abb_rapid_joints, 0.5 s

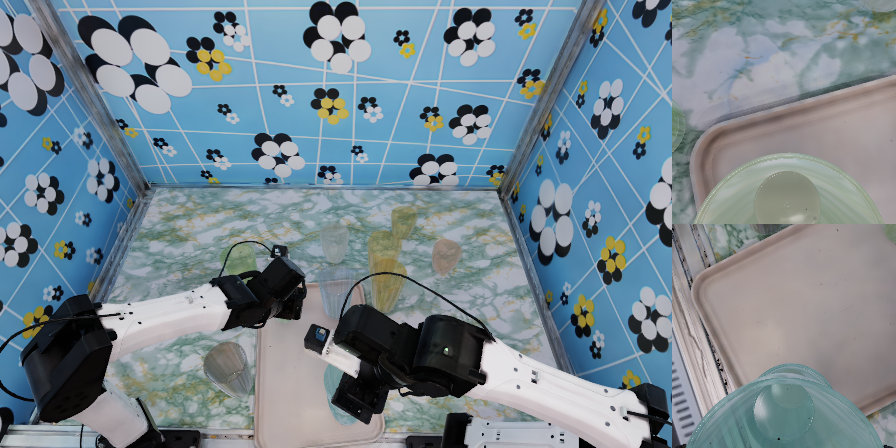R joints 71 58 65 -68 0 1, 79 -87 229, 15 45 -88, 94 -35 -2, 80. L joints -48 92 58 -27 -23 -34, 301 65 102, 58 -7 -81, -15 -99 -2, 77. Camera -132 -79 889, 64 2 -77, 2 -100 -1
T_ROB_R: MoveAbsJ [70.5,57.6,64.8,-68.4,-0.4,0.8], vmax, fine, tool0;
T_ROB_R: g_MoveTo 79.8;
T_ROB_L: MoveAbsJ [-47.9,92.4,58.3,-26.8,-22.7,-33.6], vmax, fine, tool0;
T_ROB_L: g_MoveTo 76.6;

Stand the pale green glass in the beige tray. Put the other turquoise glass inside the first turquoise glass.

T_ROB_R: MoveAbsJ [70.5,53.5,50.3,-57.4,1.1,1.6], vmax, fine, tool0;
T_ROB_R: g_MoveTo 75.0;
T_ROB_L: MoveAbsJ [-47.9,92.9,58.9,-27.7,-23.2,-33.9], vmax, fine, tool0;
T_ROB_L: g_MoveTo 90.3;
